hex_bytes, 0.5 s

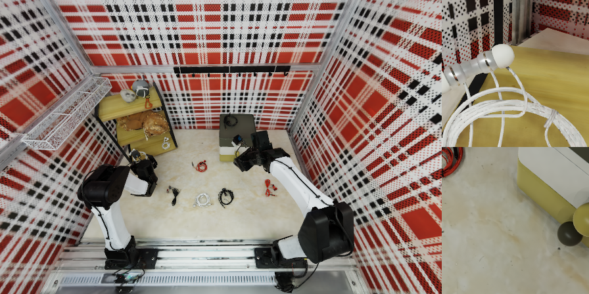R 87 609 423, -42 77 48, 74 -2 67, 52. L -459 714 502, -59 18 79, 80 -1 60, 68. Camera 794, -1 77 64, 100 1 0

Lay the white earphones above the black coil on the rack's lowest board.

51963394192B6656376357B87FCA648188CE7F3AFD
